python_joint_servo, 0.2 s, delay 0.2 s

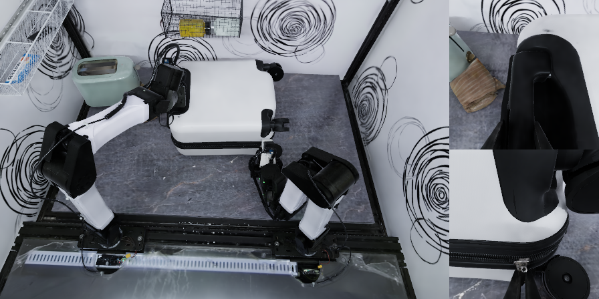R joints 40 100 6 78 32 9, 300 -170 86, 96 12 -23, 13 -99 0, 6. L joints -28 98 78 -23 -24 -20, 450 145 208, 77 5 -64, 6 -100 -1, 28. Camera -176 -43 894, 51 0 -86, 3 -100 2
right.servo_j([0.703, 1.752, 0.111, 1.360, 0.553, 0.155])
right.gripper.move(0.006)
left.servo_j([-0.492, 1.718, 1.355, -0.401, -0.425, -0.357])
left.gripper.move(0.028)

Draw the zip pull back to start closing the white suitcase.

right.servo_j([0.696, 1.746, 0.113, 1.396, 0.607, 0.126])
right.gripper.move(0.001)
left.servo_j([-0.498, 1.726, 1.354, -0.403, -0.451, -0.374])
left.gripper.move(0.022)
